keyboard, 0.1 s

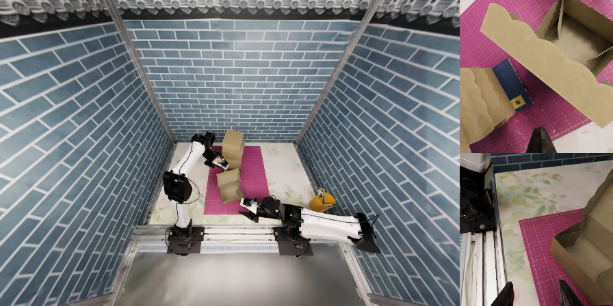R 70 715 216, -85 47 25, 26 -4 97, 41. L -61 678 459, 44 90 -5, -54 22 -81, 2. Camera 884, 1 76 64, 100 -1 0

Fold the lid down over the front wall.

R> d5 r6 w8 i1 q2 l2 x1 L> a3 f11 w3 k2 q2 l1 x1
